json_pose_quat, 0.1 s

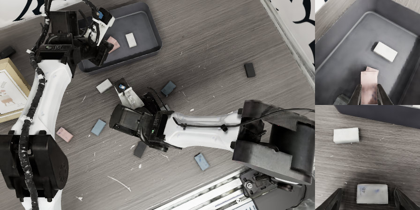R 344 -4 16, 63 10 -77, 16 -99 0, 76. L 548 -8 42, 31 -57 -76, -87 -50 2, 21. Camera 147 -5 760, 22 -10 -97, -40 -92 0
{"right": {"position": [0.344, -0.004, 0.016], "rotation": [0.025, -0.937, -0.075, -0.340], "gripper": 0.076}, "left": {"position": [0.548, -0.008, 0.042], "rotation": [0.181, 0.813, -0.469, 0.294], "gripper": 0.021}}

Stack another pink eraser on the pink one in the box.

{"right": {"position": [0.344, -0.004, 0.017], "gripper": 0.077}, "left": {"rotation": [0.181, 0.813, -0.469, 0.293], "gripper": 0.014}}
